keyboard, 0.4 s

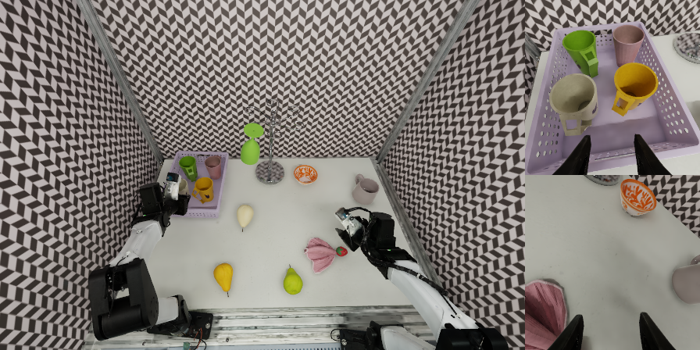R 307 752 381, -24 64 73, 75 -36 56, 49. L -299 730 486, 13 59 80, 99 -1 -16, 43. Camera 879, 1 77 63, 100 -1 0

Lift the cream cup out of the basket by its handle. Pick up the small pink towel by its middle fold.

R> a36 f12 s21 k17 q19 l15 x1 L> a39 r1 w6 k14 q1 j3 x1
